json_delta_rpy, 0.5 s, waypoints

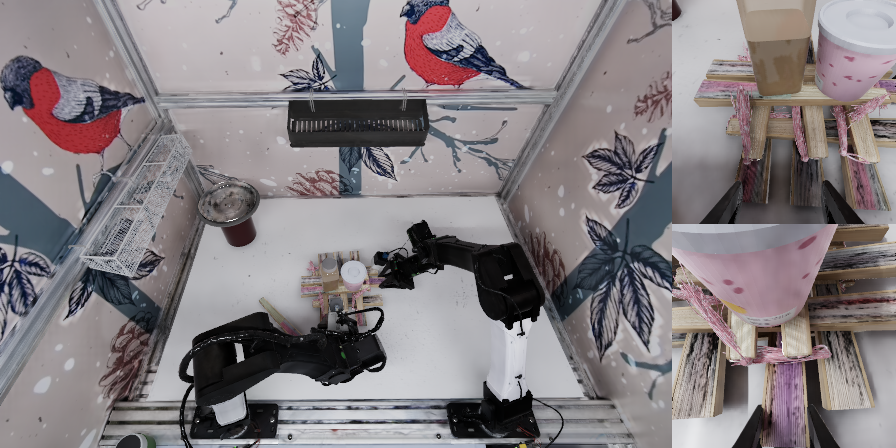R 369 -80 24, -2 70 -71, 100 0 -3, 31. L 231 66 51, 84 10 -54, 11 -99 -1, 56. Camera -116 55 895, 63 1 -77, 0 -100 -1

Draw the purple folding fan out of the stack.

{"right": {"rotation": {"roll": 0.0, "pitch": 0.1, "yaw": 0.0}, "grip": 0.30}, "left": {"position": {"x": 11.5, "y": -22.7, "z": 4.8}, "rotation": {"roll": -0.8, "pitch": -2.3, "yaw": -0.2}, "grip": 0.60}}
